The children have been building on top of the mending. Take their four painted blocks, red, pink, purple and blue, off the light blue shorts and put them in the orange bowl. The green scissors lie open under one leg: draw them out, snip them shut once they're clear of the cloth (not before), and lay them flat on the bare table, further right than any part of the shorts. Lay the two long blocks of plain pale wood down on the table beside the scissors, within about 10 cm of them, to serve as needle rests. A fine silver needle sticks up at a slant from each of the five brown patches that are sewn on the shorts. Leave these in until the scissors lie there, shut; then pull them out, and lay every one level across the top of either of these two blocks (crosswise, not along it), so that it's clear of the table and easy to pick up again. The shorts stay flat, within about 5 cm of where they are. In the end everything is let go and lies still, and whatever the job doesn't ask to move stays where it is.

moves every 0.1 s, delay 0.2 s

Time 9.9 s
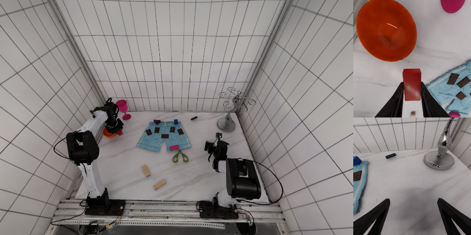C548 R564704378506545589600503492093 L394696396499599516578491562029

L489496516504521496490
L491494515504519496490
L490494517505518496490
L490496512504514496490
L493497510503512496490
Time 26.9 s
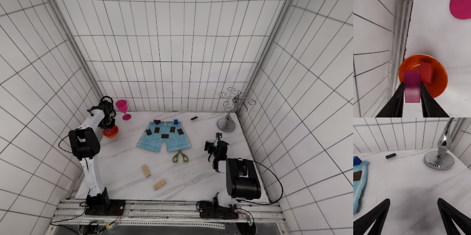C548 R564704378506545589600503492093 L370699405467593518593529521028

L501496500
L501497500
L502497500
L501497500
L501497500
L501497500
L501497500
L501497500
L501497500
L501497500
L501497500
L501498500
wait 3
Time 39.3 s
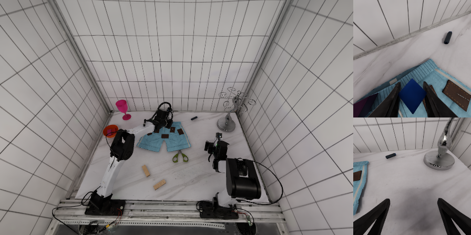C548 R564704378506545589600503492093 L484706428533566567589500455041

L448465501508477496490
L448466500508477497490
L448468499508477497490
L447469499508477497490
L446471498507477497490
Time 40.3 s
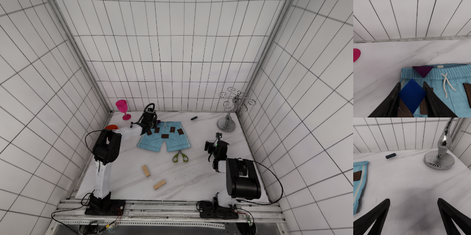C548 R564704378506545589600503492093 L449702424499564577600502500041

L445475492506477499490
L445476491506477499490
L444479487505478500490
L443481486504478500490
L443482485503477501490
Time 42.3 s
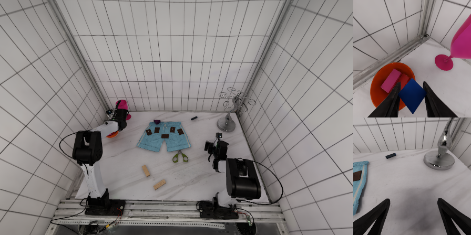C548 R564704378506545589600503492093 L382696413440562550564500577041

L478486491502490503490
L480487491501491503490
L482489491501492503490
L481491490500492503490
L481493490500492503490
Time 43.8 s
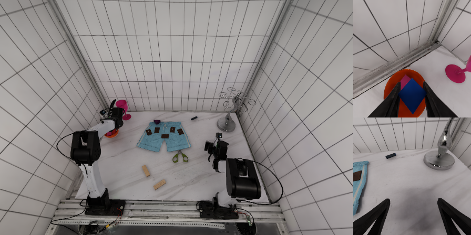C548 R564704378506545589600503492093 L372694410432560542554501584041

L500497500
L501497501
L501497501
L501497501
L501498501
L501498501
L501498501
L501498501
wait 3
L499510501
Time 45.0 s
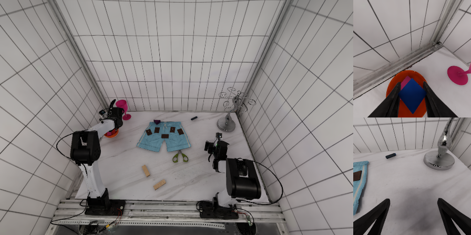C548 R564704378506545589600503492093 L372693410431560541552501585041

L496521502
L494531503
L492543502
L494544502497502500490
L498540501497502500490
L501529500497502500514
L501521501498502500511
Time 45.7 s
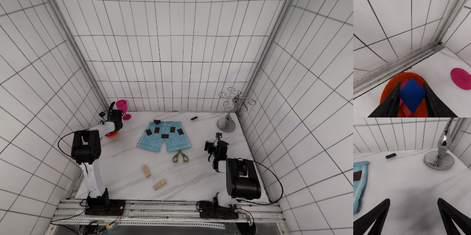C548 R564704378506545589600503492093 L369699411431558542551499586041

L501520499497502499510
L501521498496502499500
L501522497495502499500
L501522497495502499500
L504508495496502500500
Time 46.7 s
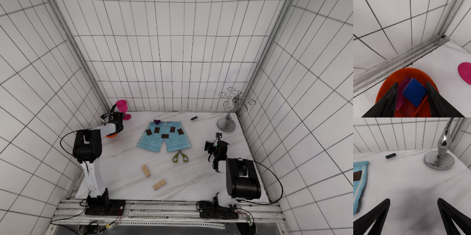C548 R564704378506545589600503492093 L370704410432561540553503585052

L544471508501514498517
L548483509499516498500
L547487510498517498500
L546486510499517498500
L546485511499517498500
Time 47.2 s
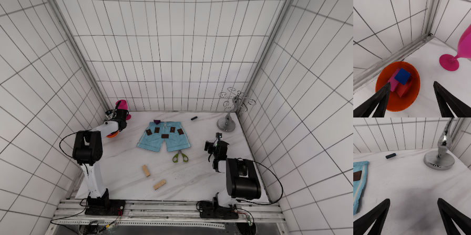C548 R564704378506545589600503492093 L382697412438563548564504577081

L547485511500517498500
L547485512500517498500
L547486512500517498500
L548486514500517497500
L548489513499518497500
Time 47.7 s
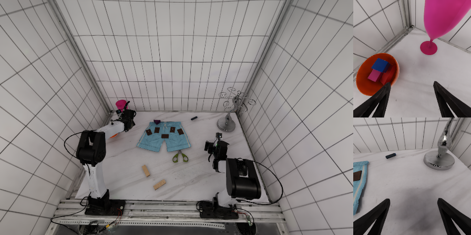C548 R564704378506545589600503492093 L398698414451566556578506562081

L549493513498518498500
L549499511497518498500
L550502510496518498500
L549502509496518498500
L549499510496518498500
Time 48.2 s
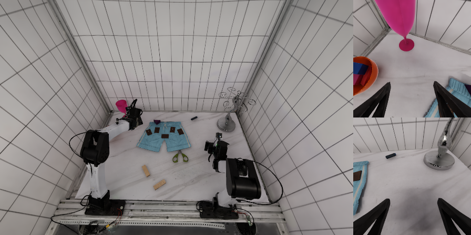C548 R564704378506545589600503492093 L415697419465569564590504544081

L549498510497518498500
L550499509497518498500
L550500508496518498500
L550501507496518499500
L549500507496518499500
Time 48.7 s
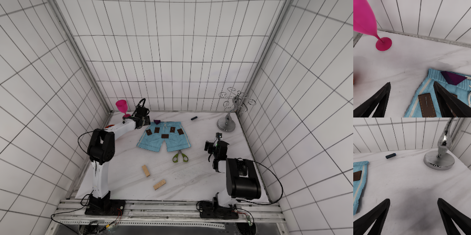C548 R564704378506545589600503492093 L432698423481572567597503525081

L536499503497514499500
L533500503497513499500
L530500502497512499500
L531500504498511498500
L528499502498510498500
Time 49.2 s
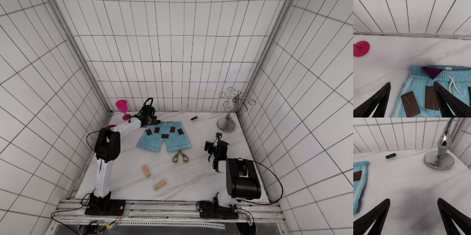C548 R564704378506545589600503492093 L445700426493575566600503507081

L525500500499509499500
L521500501499507499500
L519501501499506499500
L519500502500506499500
L518500501500506499500
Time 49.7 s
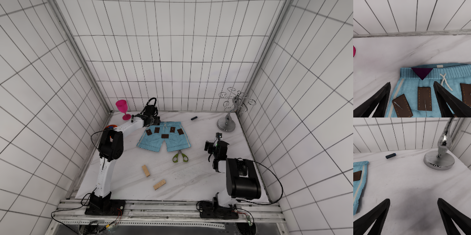C548 R564704378506545589600503492093 L452702427500577564600502498081

L518499501500506498500
L518498502500506498500
L516496502500505498500
L514495501501504499500
L511494500
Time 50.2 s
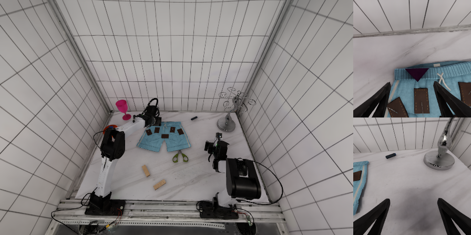C548 R564704378506545589600503492093 L455704427503578563600501493081

L510494500
L510495500
L510495500
L509495500
L506496500
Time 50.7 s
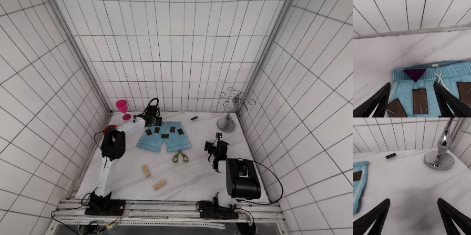C548 R564704378506545589600503492093 L456704428505577563600501491081

L502499500
hold
L498502500
hold
hold
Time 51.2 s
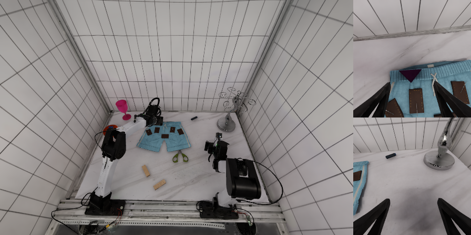C548 R564704378506545589600503492093 L458703428506577564599500490081

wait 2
L498508507500498500500
L497515515500497500500
L497521520500496500500
L497524521499495500500
L494517516500495500500
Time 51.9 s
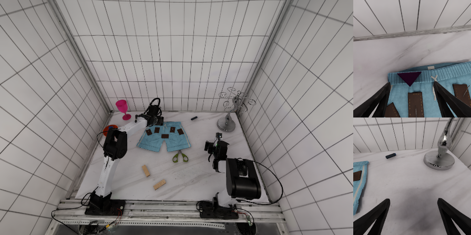C548 R564704378506545589600503492093 L459706430506577564599500490081

L492509512500495499500
L491502508501496499490
L492498508501496499490
L493497507501497499486
L493499505501497500492
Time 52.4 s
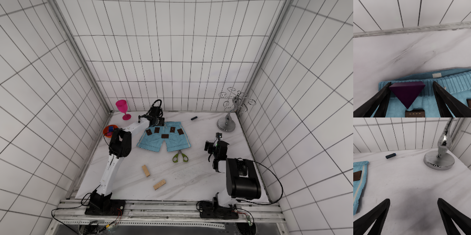C548 R564704378506545589600503492093 L460713434505578563600501491075

L493500503
L494501502
L494501502
L494500502
L494501502500497500460
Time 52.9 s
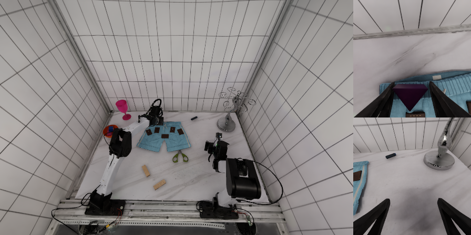C548 R564704378506545589600503492093 L460712435505577563600500492064

L494500502500498500460
L496500501500498500460
L497500501500499500460
L499500500500499500460
L500488500
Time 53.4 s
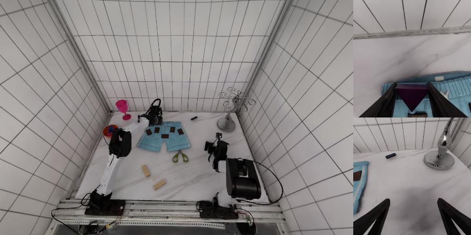C548 R564704378506545589600503492093 L458712436504577563600500494056

L500474499
L499461499
L499452498
L492451494500499500490
L485452490500498500490
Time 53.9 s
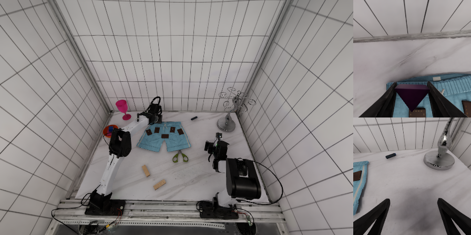C548 R564704378506545589600503492093 L458706436503577563600500495056

L472462484499497500490
L463462482501496500490
L458463481503496499490
L459464484505496498490
L463469487507497498490
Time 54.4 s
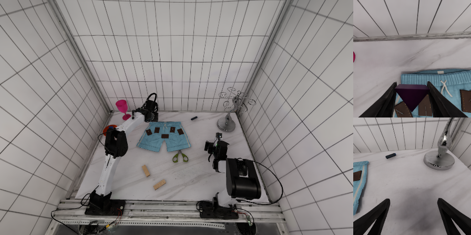C548 R564704378506545589600503492093 L449700432499581559600502499056

L466473488507498498490
L467474488507499498490
L467473489508500498490
L466472488508500497490
L466472488508501497490
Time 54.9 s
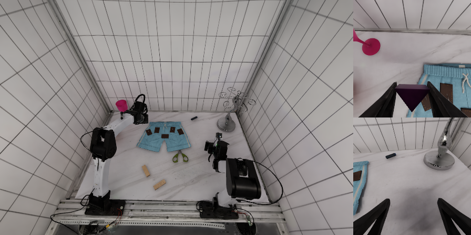C548 R564704378506545589600503492093 L431698425493582557600503508056

L467473488508501498490
L468475488508501498490
L469477487507501498490
L468477487507501498490
L467477487507501499490
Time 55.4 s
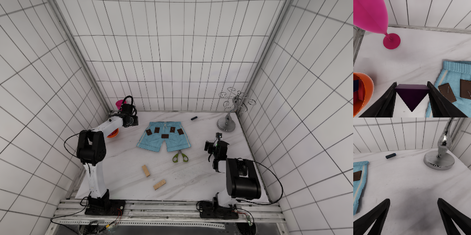C548 R564704378506545589600503492093 L413697418490581558599503514056

L467478487507501499490
L468478486507501499490
L468479486507502499490
L468480486506502499490
L469480487506502500490
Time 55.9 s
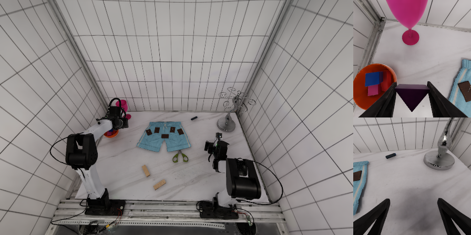C548 R564704378506545589600503492093 L396696412486581557598502520056

L482481492507503500490
L486482492506504500490
L489483493506504500490
L487482493506503500490
L489482494506503500490
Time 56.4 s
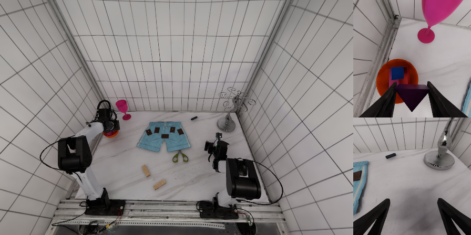C548 R564704378506545589600503492093 L383696407484581557597502524056

L493482495506504500490
L496483497506504500490
L497484497506504500490
L498484497506504500490
L498484497506504500490
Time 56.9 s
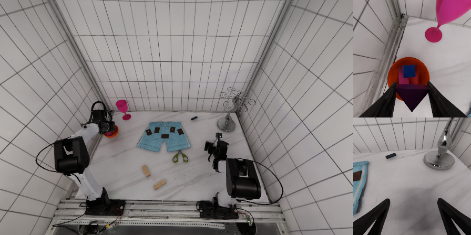C548 R564704378506545589600503492093 L376696405483581557597502526056

L498484497507504500490
L498483498507503500490
L501483499507503500490
L503482501506504500490
L506482501506504500490
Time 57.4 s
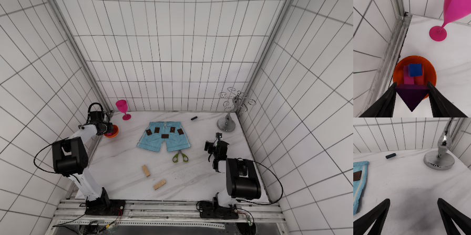C548 R564704378506545589600503492093 L372697403483581557596502527056

L506482501506504500490
L506482501506504500490
L506482501506504500490
L505483501505503500490
L503489502504502501490
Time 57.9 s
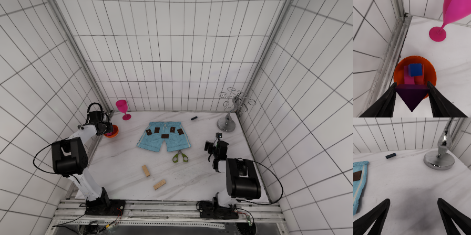C548 R564704378506545589600503492093 L373696403484580558597501526056

L502497501
L501503500
L501504499
hold
hold
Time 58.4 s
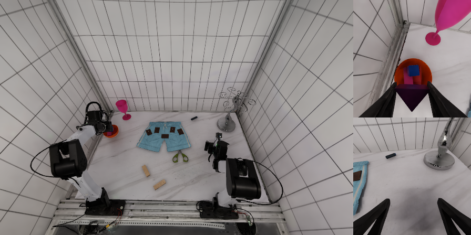C548 R564704378506545589600503492093 L373692403484577562597501524056

R486501494494499500472 L502512504
R473502488488498500472 L504522508499501500490
R462502483483497500485 L503533508
R463502481481499500500 L501542507
R467509478477501500500 L501539504
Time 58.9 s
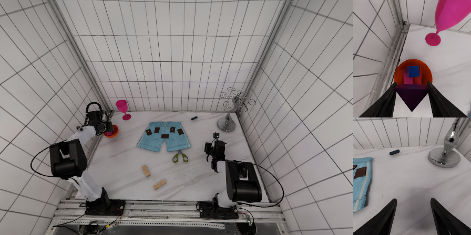C548 R558704376503550587600503496066 L373693404484576563597500524056

R469516473475502499500 L501528504
R470516471474502498500 L501515505500500500514
R470514470474502498500 L501509505501500500512
R471511471475502498500 L501510503499500500511
R471510471475502498500 L502512501
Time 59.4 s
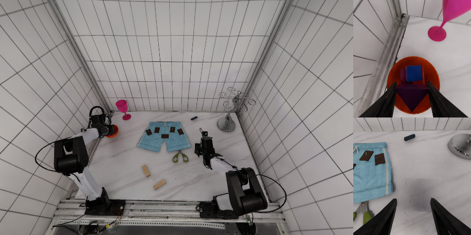C548 R540704371497568573600502502066 L373702405484577562597500524062

R471514469474502497500 L502513500
R472516467474502496500 L502513499497500499500
R472514467474501496500 L502511499
R473512468475501496500 L502507499
R472510468475501496500 L502492498
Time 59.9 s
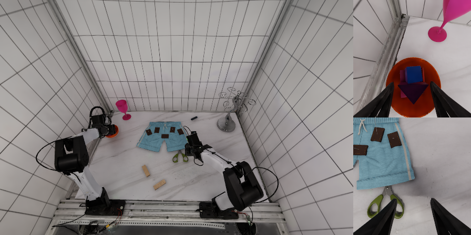C548 R524705363494585553600503505066 L373703405484577562597500524068

R470509467475501496500 L502479496
R469509466474500497500 L502466494
R469509465474500497500 L501452494
R483507471480501497500 L508451488500501500500
R496506477486501497500 L515460479497502499500
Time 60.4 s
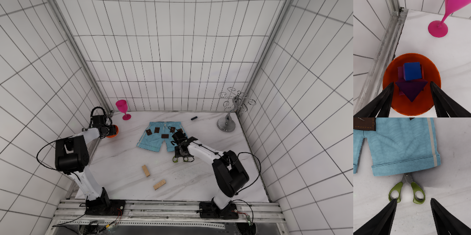C548 R508707357495595530600503507066 L374703404486579559597501523068

R506504482491502497500 L520478472493502499500
R506503487493501497500 L519490471491502498500
R505502491495501497500 L516495473492501498500
R505502492496501497500 L510496477494500498500
R504501494497501498500 L508496479495500499500
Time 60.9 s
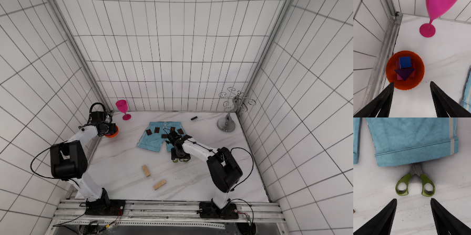C548 R504708352496598520600503507066 L380694399489582556598501519068

R502501496 L507494482496500499500
L507494483496499499500
L507493484497499499500
L506493485497499499500
L505493485
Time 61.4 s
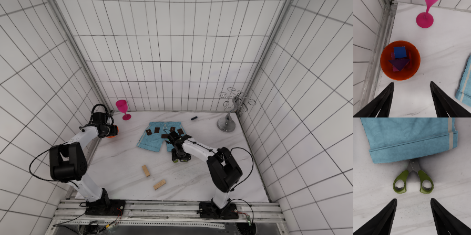C548 R505708350498599517600501506066 L384695394491585551599500517068

L505493485497499500500
L504492487
L501492489
L499491491
L498490493
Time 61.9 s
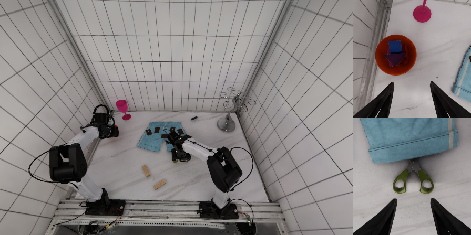C548 R505708350498599517600501506066 L386696391492587548599500516068

L498490493
L498490493
L498491495
L498495496
L499500498
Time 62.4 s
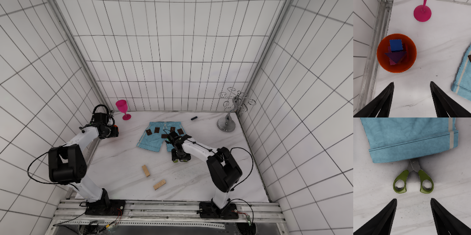C548 R505708350498599517600501506066 L386694390491587549599500517068

L499502499
hold
hold
hold
R501506505
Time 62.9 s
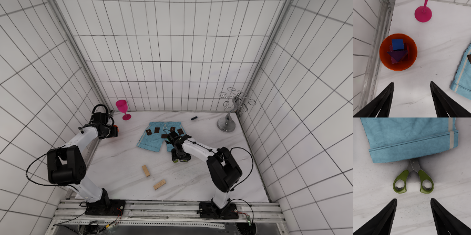C548 R505708350498599517600501506066 L386693389491587548598501517068

R501512511
R501517513
R499517514
R499511513
R499509510
R500509508
R501510506
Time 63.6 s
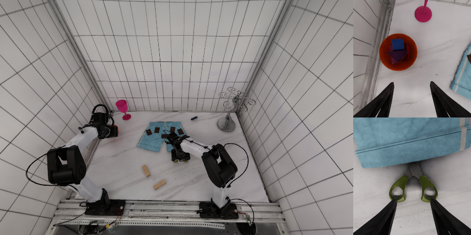C548 R505714352499599515600500506065 L386693389491587548598501517068

R502509503
R503511501
R504512500
R505515499
R505513499
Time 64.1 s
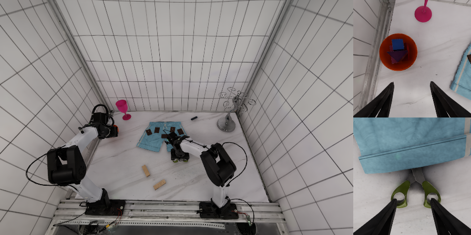C548 R504716354498599517600501506065 L386693389491587548598501517068

R504509500
R504506500
R504505500
R504505500
R505505499
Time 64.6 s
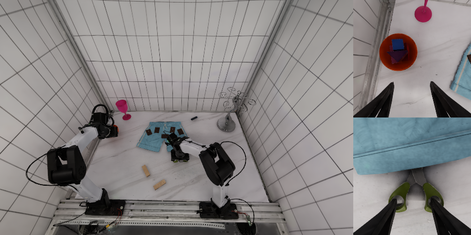C548 R504718354498599517600501506065 L386693389491587548598501517068

R504504499
R503503499
hold
hold
R500500488499501500505
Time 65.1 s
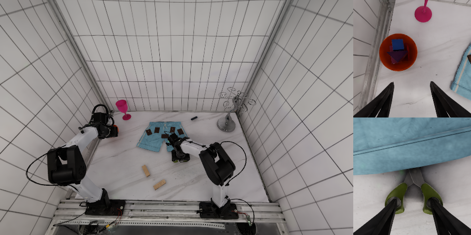C548 R505719354498599516600501506065 L386694389491587548598501517068

R500501477499500500505
R502501466
R503501459
R504501456497502498500
R504501456496503499500
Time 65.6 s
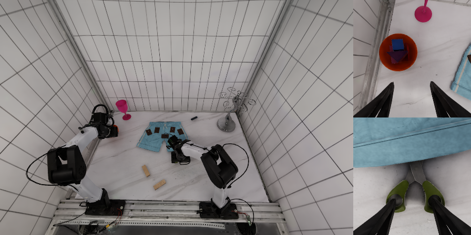C548 R505719350497598519600502507070 L386694389491587548598501517068

R505500467496503499500
R505500469496503499500
R505500471497503499500
R505500469497503499500
R505500475496503499500
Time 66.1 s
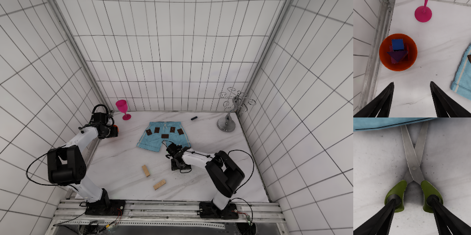C548 R505719339497598520600502508070 L386694389491587548598501517068

R505500479496503499500
R505500480496503499500
R505500478496502499500
R505500478496502499500
R505500479496502498500
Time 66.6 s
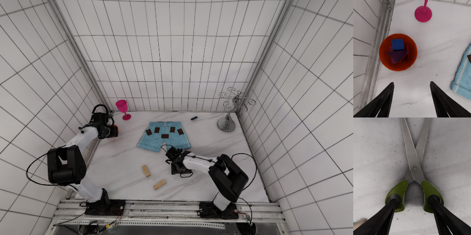C548 R505719334497598520600502507070 L386694389491587548598501517068

R506500479496502498500
R506500479496502498500
R506500482496502498500
R506500485496502498500
R506500488497502499500
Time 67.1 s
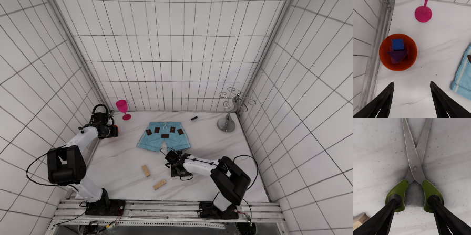C548 R505719330497598520600502507070 L386694389491587548598501517068

R506500488497501498500
R506500489497501498500
R505500489497501498500
R506500491497501498500
R505500493
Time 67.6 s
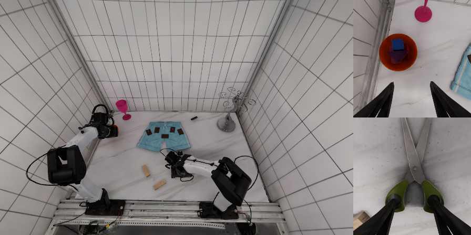C548 R505719329497598519600502506070 L386694389491587548598501517068

R503499497
hold
hold
hold
hold
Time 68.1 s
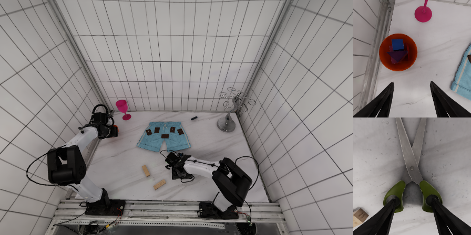C548 R506719326498599516600501505070 L386694389491587548598501517068

R500499501501500500460
R500499501501500500460
R500500502501500500460
R499500503501500500469
R498500503501500501478
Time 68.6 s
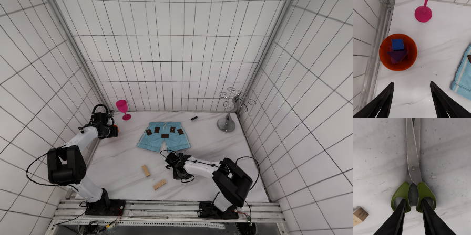C548 R507719326499599515600500505022 L386694389491587548598501517068

R498500503501500501480
R498500503501500501480
R498500503501500501480
R498488503
R499476503
R505465503501498501490
R510458503502497502490
R524467500502495501490
